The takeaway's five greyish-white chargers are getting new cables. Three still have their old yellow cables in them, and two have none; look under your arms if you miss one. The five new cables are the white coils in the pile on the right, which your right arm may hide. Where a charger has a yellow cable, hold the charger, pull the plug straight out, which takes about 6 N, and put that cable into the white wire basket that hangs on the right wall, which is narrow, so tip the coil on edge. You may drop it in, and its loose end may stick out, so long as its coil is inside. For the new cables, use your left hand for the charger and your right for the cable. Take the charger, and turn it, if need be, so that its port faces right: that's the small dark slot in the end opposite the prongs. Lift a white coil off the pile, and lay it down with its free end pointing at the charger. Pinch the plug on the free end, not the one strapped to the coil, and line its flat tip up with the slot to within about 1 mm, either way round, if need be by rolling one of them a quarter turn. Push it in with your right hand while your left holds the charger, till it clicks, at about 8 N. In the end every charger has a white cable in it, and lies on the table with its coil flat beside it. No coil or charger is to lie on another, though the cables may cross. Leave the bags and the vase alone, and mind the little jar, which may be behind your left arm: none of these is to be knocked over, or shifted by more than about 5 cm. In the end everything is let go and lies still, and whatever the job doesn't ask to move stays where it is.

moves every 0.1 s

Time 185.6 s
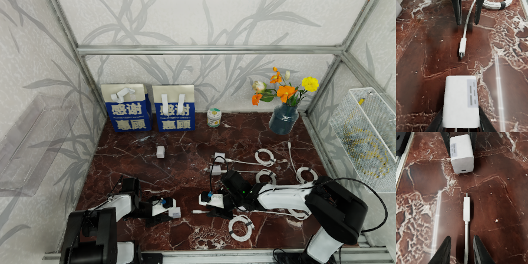C551 R507712319429570495498506600028 L475714315577563510513501401034

R475482500506490515500 L503496495498500497490
R483483499504494510500 L502497496
R488487499502495507500 L501498498
R490491498501496505500
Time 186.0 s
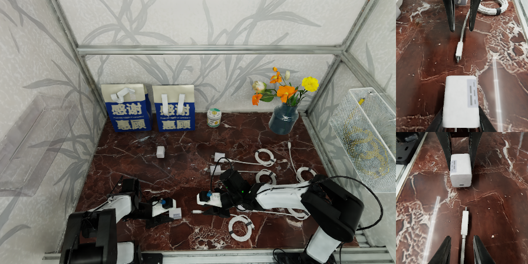C551 R504709319424564494493502600028 L475713314579561509512499401034

R492492497500497504500
R493494498500498503500
R495496499
R498499500
